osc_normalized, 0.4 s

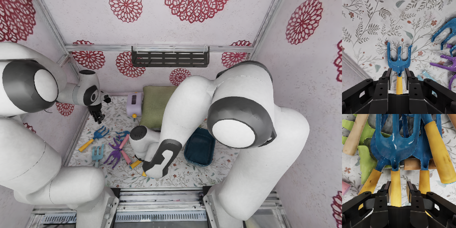R 179 75 55, 1 -1 -100, -32 -95 1, 28. L 426 401 129, -14 17 -97, -58 -81 -5, 23. Camera -129 -35 868, 63 -2 -78, -2 -100 1

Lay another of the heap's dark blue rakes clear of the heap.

[-0.003, 0.002, -0.023, 0.000, 0.000, 0.000, 0.35, 0.000, 0.000, 0.000, 0.000, 0.000, 0.000, 0.47]
